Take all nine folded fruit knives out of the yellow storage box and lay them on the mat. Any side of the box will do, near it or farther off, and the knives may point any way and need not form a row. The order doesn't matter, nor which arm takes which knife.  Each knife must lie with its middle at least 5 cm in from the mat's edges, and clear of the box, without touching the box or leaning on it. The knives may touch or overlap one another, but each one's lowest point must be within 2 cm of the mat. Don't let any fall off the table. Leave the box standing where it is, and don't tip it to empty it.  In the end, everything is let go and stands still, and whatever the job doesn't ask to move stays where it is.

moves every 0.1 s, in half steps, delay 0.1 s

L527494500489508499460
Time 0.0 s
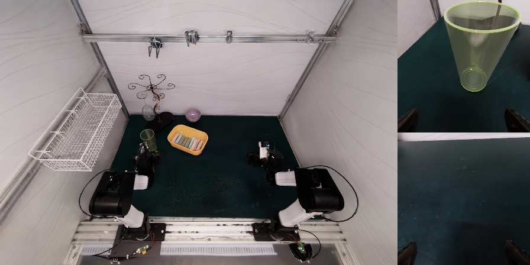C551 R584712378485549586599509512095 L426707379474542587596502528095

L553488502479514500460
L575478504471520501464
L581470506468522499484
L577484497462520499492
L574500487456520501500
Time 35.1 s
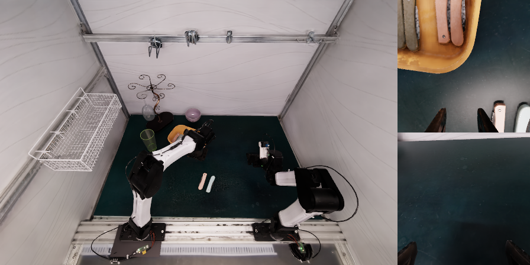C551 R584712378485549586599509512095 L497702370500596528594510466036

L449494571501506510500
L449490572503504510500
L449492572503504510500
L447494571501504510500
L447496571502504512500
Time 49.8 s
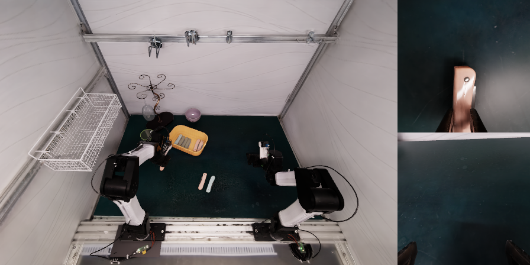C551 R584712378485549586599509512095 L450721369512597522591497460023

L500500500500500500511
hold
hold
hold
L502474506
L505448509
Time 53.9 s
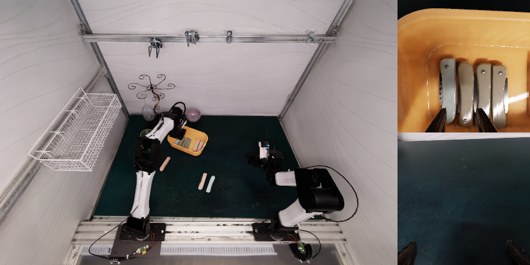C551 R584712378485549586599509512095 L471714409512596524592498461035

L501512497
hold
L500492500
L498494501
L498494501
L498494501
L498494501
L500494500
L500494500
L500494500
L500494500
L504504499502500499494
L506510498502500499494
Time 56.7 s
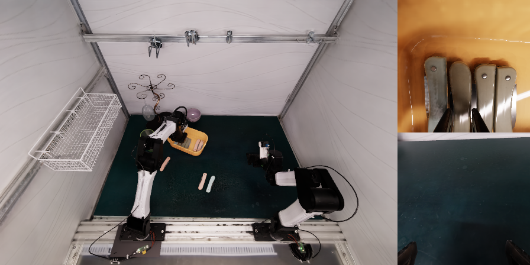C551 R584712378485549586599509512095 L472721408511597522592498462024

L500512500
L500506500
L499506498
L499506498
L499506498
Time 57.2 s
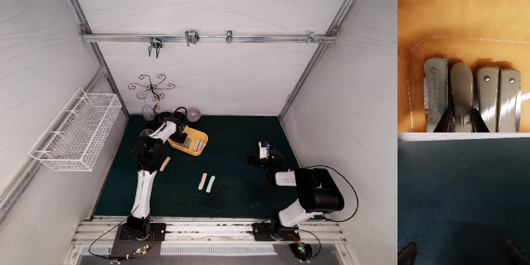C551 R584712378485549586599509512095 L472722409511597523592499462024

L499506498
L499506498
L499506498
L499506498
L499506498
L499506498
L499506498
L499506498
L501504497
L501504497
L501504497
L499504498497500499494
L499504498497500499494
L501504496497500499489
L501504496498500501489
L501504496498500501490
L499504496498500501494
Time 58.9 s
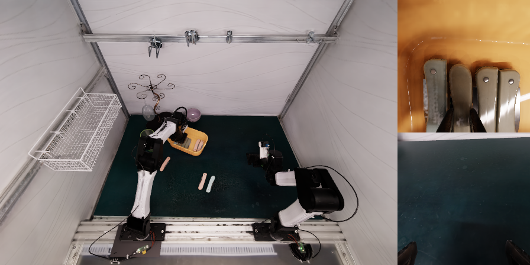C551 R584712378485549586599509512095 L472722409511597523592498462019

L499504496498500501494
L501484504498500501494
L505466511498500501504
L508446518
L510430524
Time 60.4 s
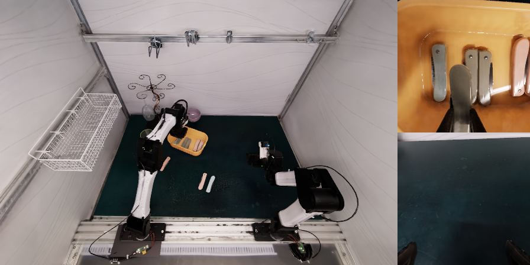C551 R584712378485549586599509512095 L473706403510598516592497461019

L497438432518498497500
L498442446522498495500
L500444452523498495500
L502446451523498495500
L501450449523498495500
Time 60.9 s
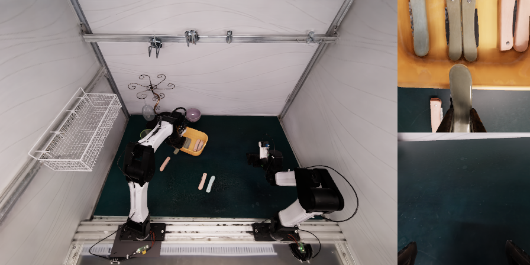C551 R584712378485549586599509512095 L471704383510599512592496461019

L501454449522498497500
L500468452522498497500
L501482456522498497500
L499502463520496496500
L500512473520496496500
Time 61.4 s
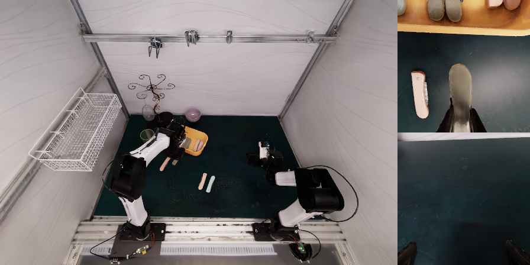C551 R584712378485549586599509512095 L470706366510599513592496460019

L502520485522496495500
L505518494524496497500
L507502510524498497500
L510494524525498494500
L510492532525496494500
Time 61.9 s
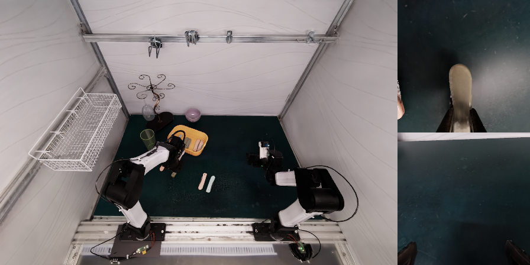C551 R584712378485549586599509512095 L469717356510599512592496460019

L507494529522496495500
L506492527520498496500
L506488527520498496500
L506484527518498498500
L506484527516498499500
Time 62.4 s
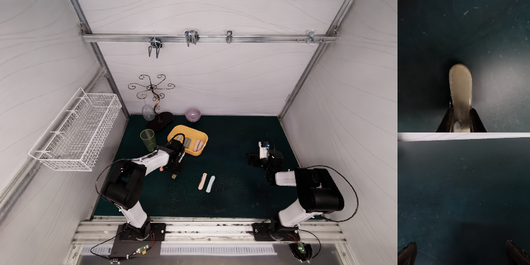C551 R584712378485549586599509512095 L469722355511598515592496461019

L506486527516498499500
L505490523515498500500
L503492522513498500500
L503496522513498500500
L503496522512498498500
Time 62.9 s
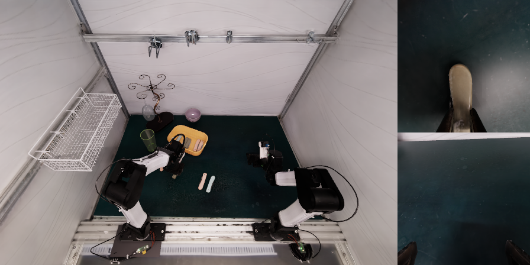C551 R584712378485549586599509512095 L469722356512598518592496461019

L503496522510498499500
L505494522511498501500
L505494522511498501500
L503494522511498501500
L502492520509498501500
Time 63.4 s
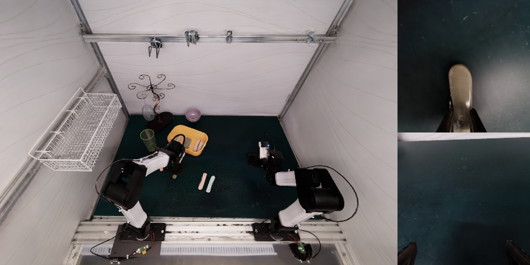C551 R584712378485549586599509512095 L470723357512597519592496461019

L501492516506498500500
L500492515506500500500
L500492515506500500500
L502492514506500500500
L502492514506500500500
L500492515
L502494506
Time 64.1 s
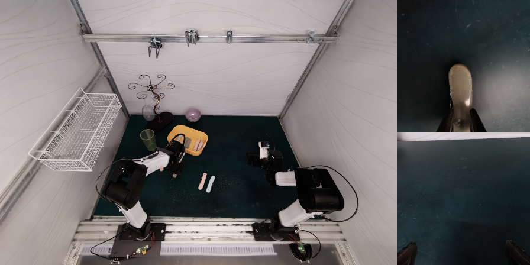C551 R584712378485549586599509512095 L470722359511597522592498462019

L502496499
L503496495
L503496495
L503498495
L500498494
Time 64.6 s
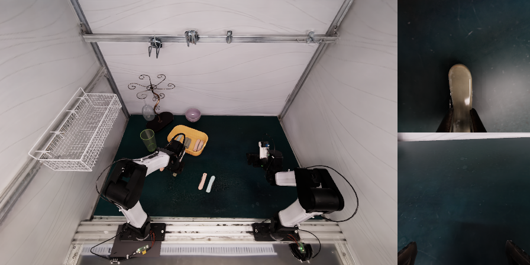C551 R584712378485549586599509512095 L470722360511596524592499462019

L500500494
L500500494
L501498496
hold
hold
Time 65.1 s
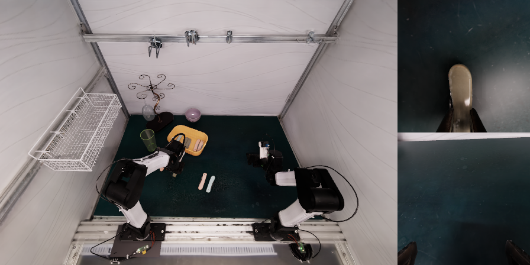C551 R584712378485549586599509512095 L470722359511597522592499462019

hold
hold
hold
L501498502500500500517
L501498502500500500517
L501498502502500499511
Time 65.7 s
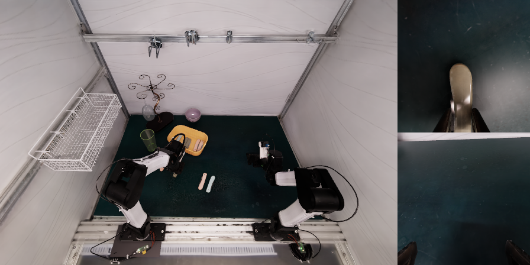C551 R584712378485549586599509512095 L470722359511597522592498462030

hold
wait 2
L500474508
L498448515
L498430534
L497426545501502502500
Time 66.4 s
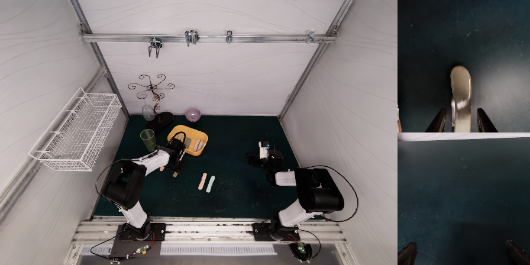C551 R584712378485549586599509512095 L471718361512597523592498461035

L490438547495500504500
L484454543490502507500
L483474541484502509500
L483484541482502510500
L483490547482502510500
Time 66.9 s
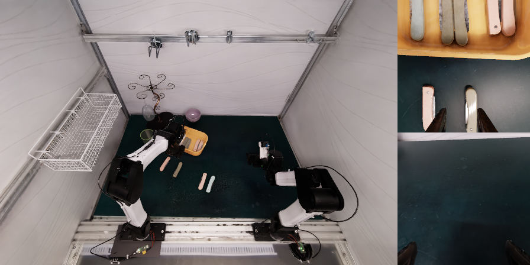C551 R584712378485549586599509512095 L471701375512595528592500460035

L485492551484502509500
L484504557486502509500
L484512557484502509500
L484522562484502509500
L482528564485502507500
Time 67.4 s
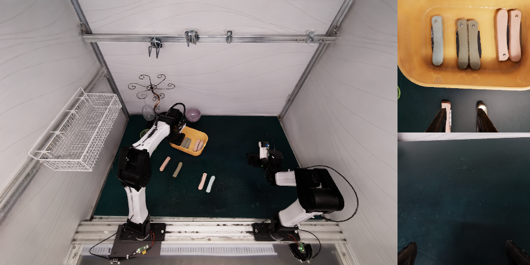C551 R584712378485549586599509512095 L470695392510596526591502460035

L482538562485502507500
L484546562485502507500
L487558559485502507500
L488570554485502507500
L487564527485502507500
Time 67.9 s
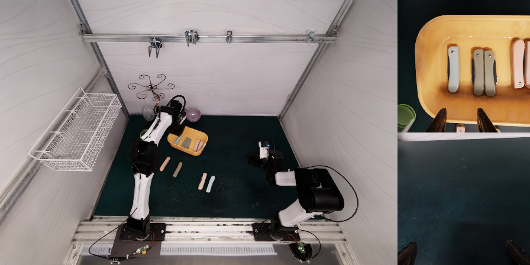C551 R584712378485549586599509512095 L469699408508596525591503458035

L485566519485500507500
L486564515487500504500
L489562524490500503500
L488558514490500503500
L489560505490498503500
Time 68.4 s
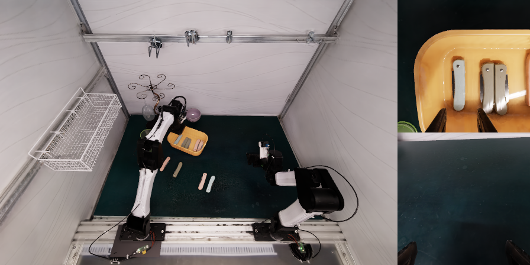C551 R584712378485549586599509512095 L469705413507597523590503458035

L492556500490498503500
L492558500492498502500
L492564500492498502500
L492566500490498503500
L492558502492498502500
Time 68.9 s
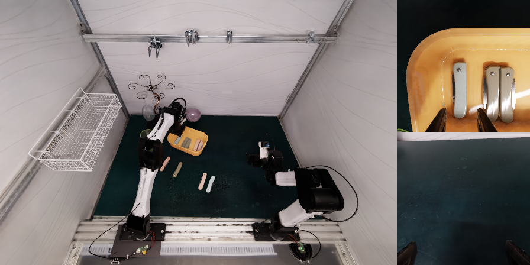C551 R584712378485549586599509512095 L468709413507597522590503457035

L492556507494498502500
L491556505494498502500
L492556500492498502500
L491554497490498503500
L491550497490498503500
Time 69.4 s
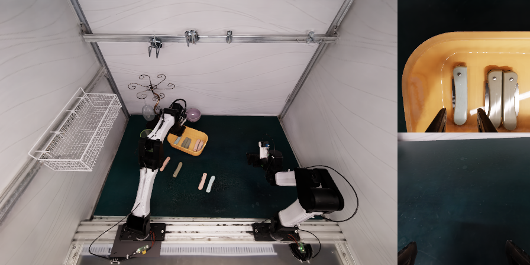C551 R584712378485549586599509512095 L468711415507597523590504458035

L491548497490498503500
L491548497490498503500
L491540497492498502500
L493524498
L496506499
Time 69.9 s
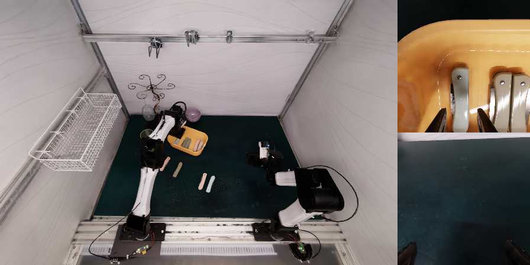C551 R584712378485549586599509512095 L467717414506598519591503458035

L500496500
hold
hold
L499496498
L500496500
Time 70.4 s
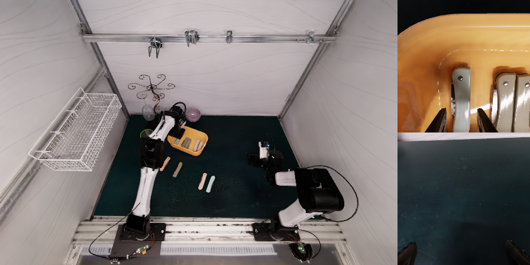C551 R584712378485549586599509512095 L467718414506598519591503458035

L500494500
L500494500
L502494499
L500494500
L501494502
L501492502
L501492502
L501502502
L500510500
L498510501
hold
L500490508
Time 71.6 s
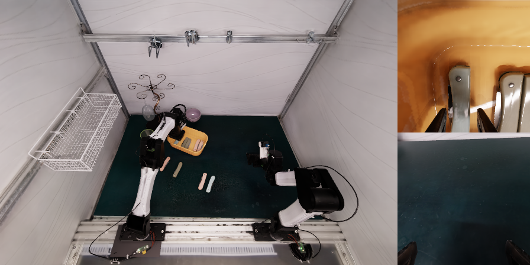C551 R584712378485549586599509512095 L467721413505598517591502458035

L500488506
L499490504
L499490503
L499490503
L499492503
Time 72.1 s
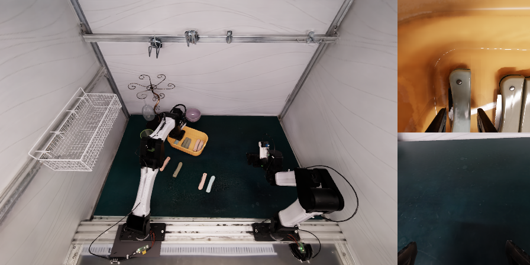C551 R584712378485549586599509512095 L467721413506598518591502458035

L499494503
L499502503
L498510501
L498516501
L498516501
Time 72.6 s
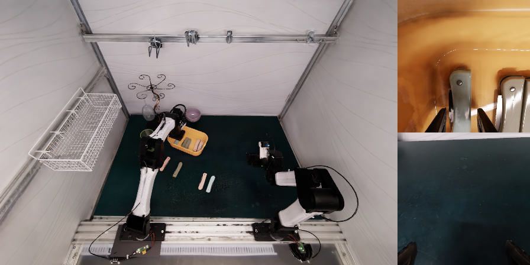C551 R584712378485549586599509512095 L467722414506598518591503458035

L499508503
L501502502
L501502502
hold
L501502502500500500494
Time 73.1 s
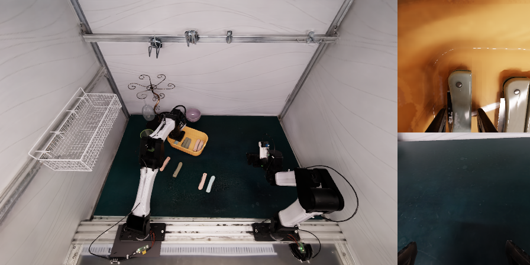C551 R584712378485549586599509512095 L467723413506598519591503458035

L501502502500500500494
L501502502500500500488
L501502502500500500488
L500502500500500500488
L500502500500500500488
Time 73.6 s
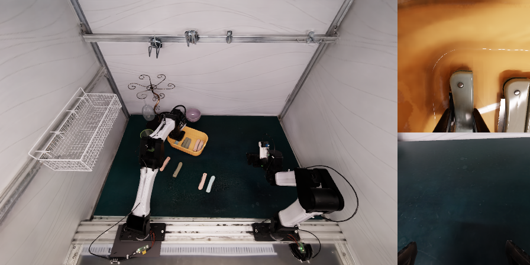C551 R584712378485549586599509512095 L467723414506598519591503458024

L500502500500500500494
L500502500500500500494
L503482503500500500494
L506462505500500500504
L511442507504500499500
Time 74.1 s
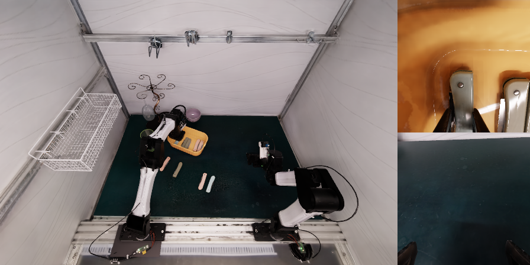C551 R584712378485549586599509512095 L467722414506598520591503458024

L512444505506500498500
L512456492502502499500
L511450488502500499500
L511430495510500497500
L510414499513500496500
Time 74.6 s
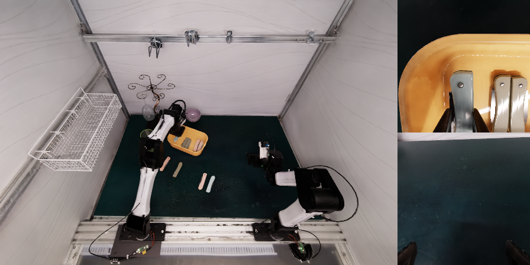C551 R584712378485549586599509512095 L467713416507597524591504458024

L508408485511500496500
L506410471506500498500
L502434445494500500500
L499456423484500501500
L496482407480498502500
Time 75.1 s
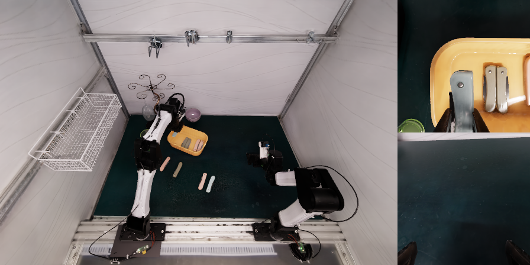C551 R584712378485549586599509512095 L467698413508596528591505459024

L494496399478498503500
L494500401485498500500
L495496411493498498500
L497492417
L501488429505498494500
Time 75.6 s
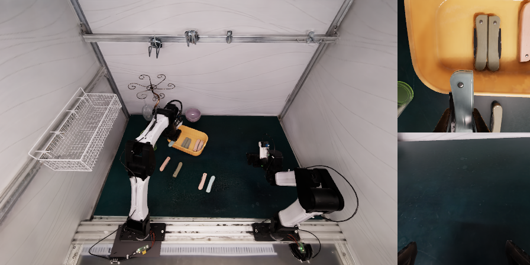C551 R584712378485549586599509512095 L463698391505599515591502459024

L504496432506498494500
L504504432506498492500
L504522434504498492500
L504532438504498492500
L507546448504498492500
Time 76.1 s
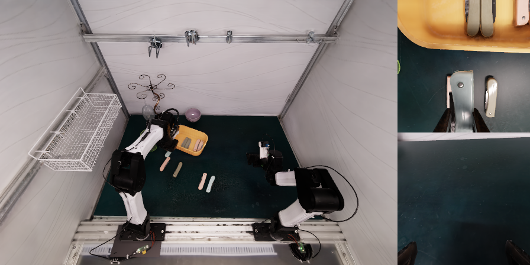C551 R584712378485549586599509512095 L460699376506598516592501460024

L507556456502498493500
L508562466504498492500
L511560474505498494500
L512544486506500494500
L514534498506500494500
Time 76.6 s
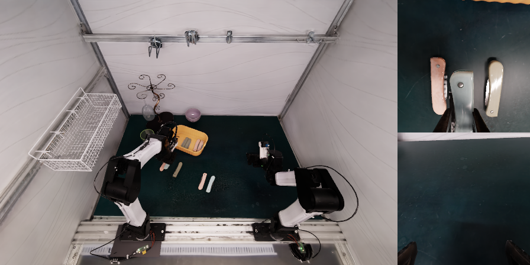C551 R584712378485549586599509512095 L459711365507599515592499462024

L514530504506500494500
L513532500505500494500
L511532496
L511528495
L510520497
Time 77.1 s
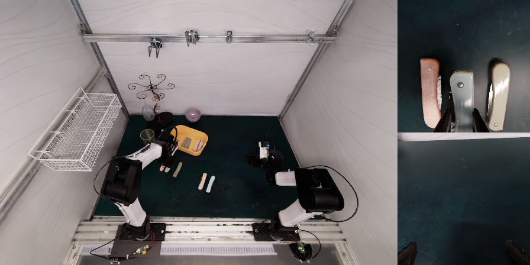C551 R584712378485549586599509512095 L459717364508598518592499462024

L510520497
L510522497
L509526495
L508528493
L508530493
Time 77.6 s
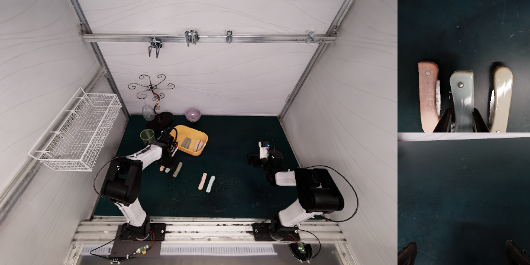C551 R584712378485549586599509512095 L459719365509598520592499462024

L508528493
L508528491494500500500
L507526489494500500500
L507526487492500500500
L507526487492500500500
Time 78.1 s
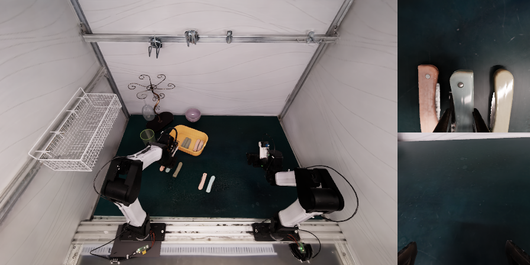C551 R584712378485549586599509512095 L459719365509597522592500462024

L507524489492500500500
L505520490492500500500
L504512492
L503506495
hold
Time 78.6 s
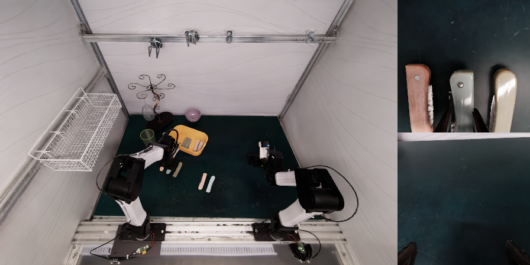C551 R584712378485549586599509512095 L460722364509598518592499462024

hold
hold
hold
L499500498500500500514
L499500498500500500512
L499500498500500500508
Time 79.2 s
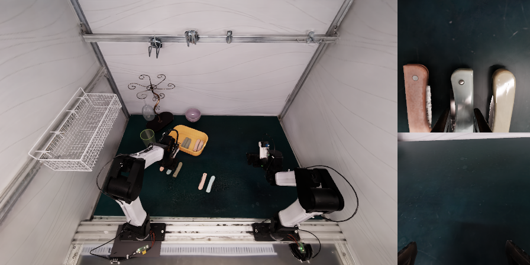C551 R584712378485549586599509512095 L460722364509598518592498462032

hold
hold
hold
L506472506
L511444513
L524424530
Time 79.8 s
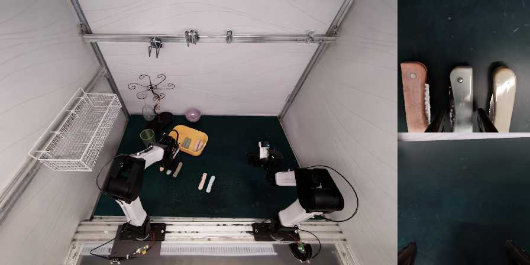C551 R584712378485549586599509512095 L460722363509598517592498462036

L535412546506498498500
L540418546504496499500
L540432540500494500500
L537446539496492501500
L538450541497492503500
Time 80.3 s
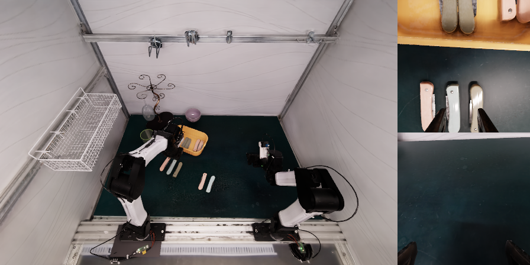C551 R584712378485549586599509512095 L469707373512597521592497462036

L542456548499492503500
L546462553499492504500
L547476557499492504500
L546486559499492504500
L546498559499490504500
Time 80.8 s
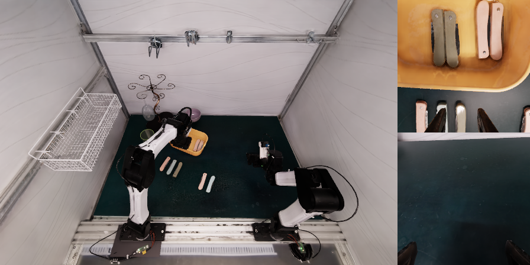C551 R584712378485549586599509512095 L482699386512597522593496464036

L546506559501490504500
L545518557501490504500
L543528556501492504500
L523522539502494506500
L516528533502494506500
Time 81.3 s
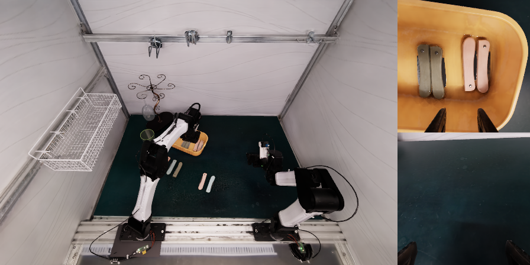C551 R584712378485549586599509512095 L492704396512597522594496467036

L511528528502496506500
L517526534505496503500
L513522527
L507522521
L505516522507498502500
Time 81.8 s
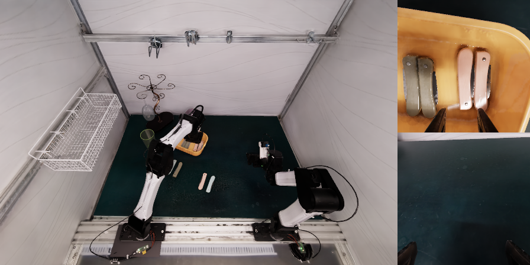C551 R584712378485549586599509512095 L495710399510598520595496468036

L503514524509498501500
L503518522507498502500
L502524518505498503500
L500530515
L500530515
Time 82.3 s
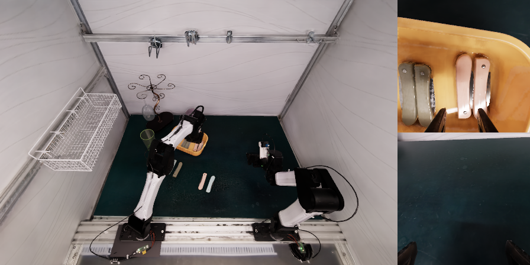C551 R584712378485549586599509512095 L497712401511597522595496469036

L500528513
L498522513
L497516511
L497512509
L495512510
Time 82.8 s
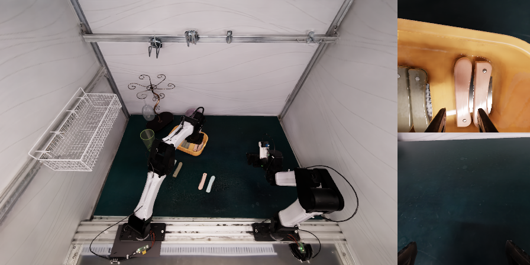C551 R584712378485549586599509512095 L497715401511597522595496469036

L494512508
L496512508
L495510506
L495508506
L499502503
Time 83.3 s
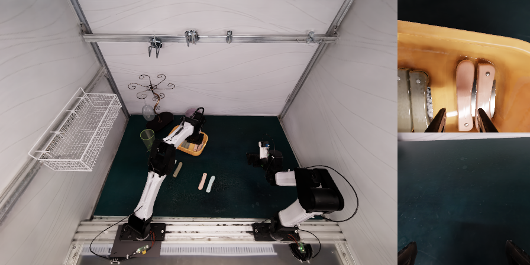C551 R584712378485549586599509512095 L497716402510597522595498469036

hold
hold
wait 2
L502506499500500500494
L503514497500500500494
L503520497500500500493
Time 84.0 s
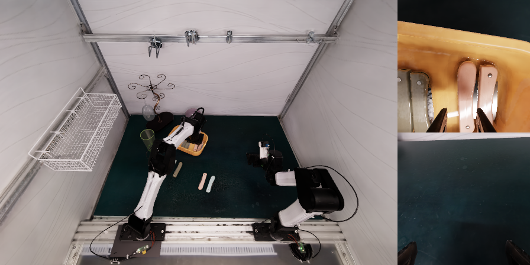C551 R584712378485549586599509512095 L496717402509597523595498469032

L503518495
L502506499
L503500503
L501498504
hold
